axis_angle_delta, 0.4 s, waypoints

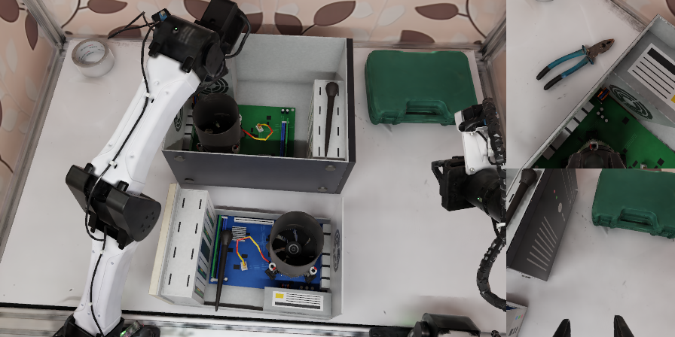R 267 -297 258, 68 12 -72, 17 -99 -1, 29. L 480 143 216, 47 31 -82, 59 -81 4, 17. Camera -3 1 857, 41 2 -91, 0 -100 -2

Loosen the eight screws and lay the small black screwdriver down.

right position: 0.0 0.0 0.0; gripper: 2.9
left position: 0.1 0.4 0.6; rotation: 0.07 -0.33 -0.94 5.7; gripper: 0.0
